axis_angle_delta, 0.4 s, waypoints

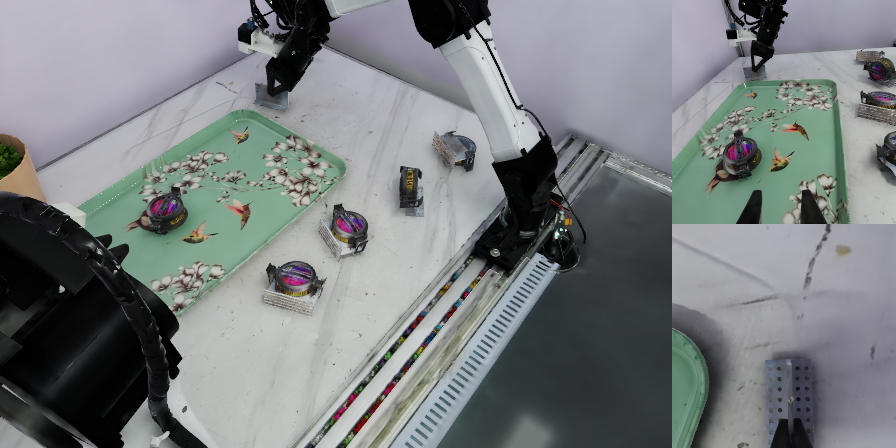R 560 -284 43, 49 19 -85, 36 -93 -1, 2. L 338 208 156, 23 -96 -16, -97 -21 -15, 18. Camera -127 331 648, 43 -51 -75, -76 -65 1

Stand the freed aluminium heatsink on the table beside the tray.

right position: -0.6 -0.8 -1.0; rotation: -0.57 0.79 -0.23 2.5; gripper: 0.0
left position: 0.0 0.0 0.0; rotation: -0.25 0.97 -0.02 0.1; gripper: 1.8
